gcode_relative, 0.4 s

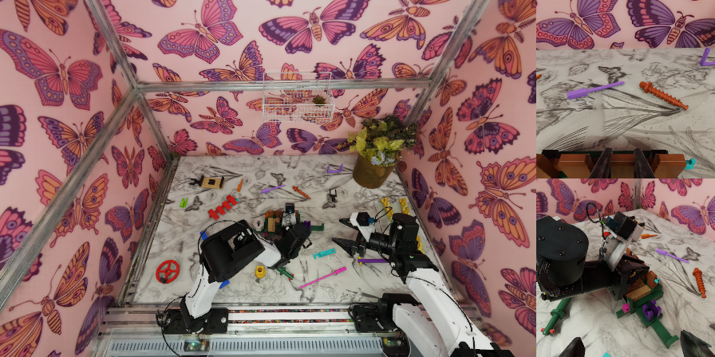R 227 -166 180, 48 83 -28, 87 -50 1, 70. L 357 -7 77, 97 -2 -25, -3 -100 -1, 20. Camera -120 61 885, 63 1 -78, -1 -100 -2

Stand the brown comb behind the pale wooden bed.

T1 G91 G1 X0.0 Y0.0 Z0.0 A0.0 B0.0 C0.0 S69.3
T2 G91 G1 X0.1 Y-0.4 Z-0.1 A-0.1 B0.0 C0.1 S0.0
